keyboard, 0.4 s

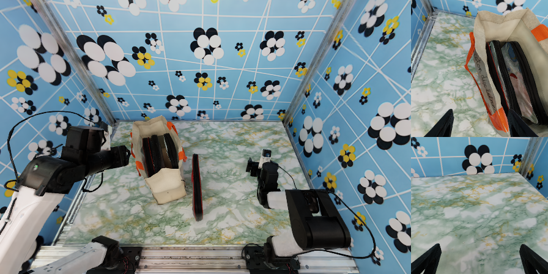R 271 716 436, 14 36 92, 99 -1 -15, 93. L -309 494 326, 0 73 68, 99 -12 12, 61. Camera 798, 0 77 64, 100 0 0

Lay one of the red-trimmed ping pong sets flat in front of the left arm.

L> d86 r8 s24 k2 e5 j1 x1
